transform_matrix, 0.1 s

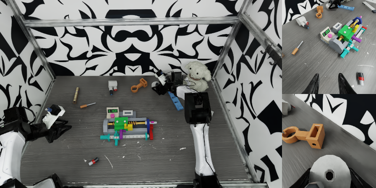R 634 -161 31, 58 62 -52, 73 -68 1, 62. L 248 281 197, 55 -61 -58, -75 -66 -1, 30. Camera -130 -47 861, 64 -1 -77, -1 -100 0
right matrix: 0.351 0.733 0.583 0.634 0.387 -0.681 0.622 -0.161 0.852 0.007 -0.523 0.031; gripper: 0.062
left matrix: 0.377 -0.747 0.548 0.248 -0.437 -0.665 -0.606 0.281 0.817 -0.011 -0.577 0.197; gripper: 0.030

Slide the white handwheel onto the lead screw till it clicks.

right matrix: 0.363 0.729 0.581 0.631 0.375 -0.684 0.625 -0.162 0.853 -0.009 -0.521 0.056; gripper: 0.048
left matrix: 0.375 -0.748 0.548 0.248 -0.437 -0.664 -0.607 0.281 0.818 -0.012 -0.575 0.197
